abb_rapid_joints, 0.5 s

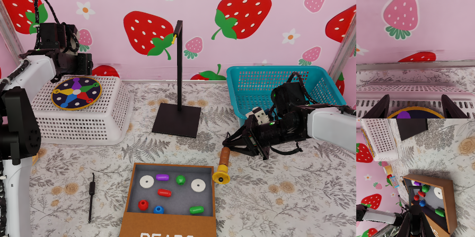R joints 8 95 60 -30 -49 42, 335 -129 137, 18 79 -59, -29 -53 -80, 14. L joints 3 138 124 -25 4 4, 653 332 159, 79 -3 -62, -4 -100 -1, 70. Camera -119 0 714, 69 1 -73, 1 -100 0
T_ROB_R: MoveAbsJ [8.4,94.7,60.2,-29.6,-48.9,42.1], vmax, fine, tool0;
T_ROB_R: g_MoveTo 14.3;
T_ROB_L: MoveAbsJ [3.3,137.7,124.0,-24.8,4.0,4.3], vmax, fine, tool0;
T_ROB_L: g_MoveTo 69.9;

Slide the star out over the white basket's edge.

T_ROB_R: MoveAbsJ [8.4,94.7,60.2,-29.6,-48.7,42.1], vmax, fine, tool0;
T_ROB_R: g_MoveTo 0.0;
T_ROB_L: MoveAbsJ [3.3,140.6,122.7,-22.6,4.1,4.0], vmax, fine, tool0;
T_ROB_L: g_MoveTo 70.4;
